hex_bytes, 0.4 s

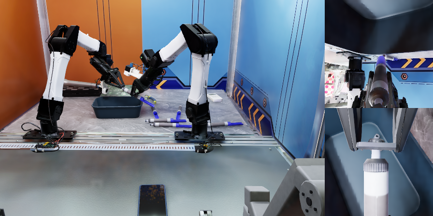R -139 372 1241, -63 73 28, 40 -1 92, 18. L -206 340 1271, 72 60 -35, 42 2 91, 24. Camera 491, 0 34 94, 100 0 0

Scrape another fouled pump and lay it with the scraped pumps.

80E7F78068057FF7E6FFF7FB8007017FE83E811FFF
